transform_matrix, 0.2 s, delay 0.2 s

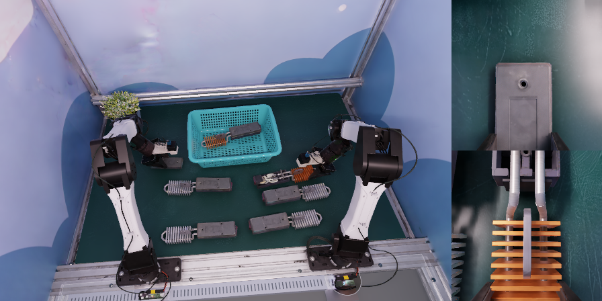R 317 -281 22, -9 51 -85, 98 18 1, 53. L 414 282 21, -3 -48 -88, -99 11 -2, 45. Camera -193 48 936, 57 -1 -82, -7 -100 -3
right matrix: -0.158 0.984 -0.087 0.317 0.838 0.180 0.515 -0.281 0.522 0.008 -0.853 0.022; gripper: 0.053
left matrix: -0.104 -0.994 -0.034 0.414 -0.872 0.108 -0.477 0.282 0.478 -0.020 -0.878 0.021; gripper: 0.045

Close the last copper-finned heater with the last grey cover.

right gripper: 0.036
left matrix: -0.084 -0.994 -0.070 0.397 -0.872 0.108 -0.477 0.285 0.482 0.021 -0.876 0.050; gripper: 0.030
